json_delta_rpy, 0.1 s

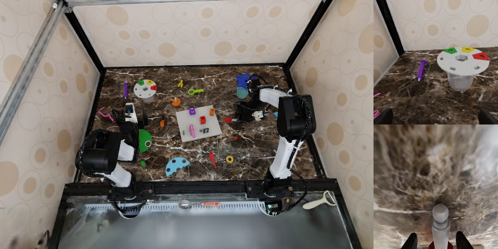R 359 -214 18, 1 35 -94, -100 3 0, 45. L 356 312 120, 98 14 -16, 12 -98 -13, 93. Camera -150 43 923, 47 1 -88, -2 -100 -2

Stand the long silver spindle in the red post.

{"right": {"grip": 0.47}}
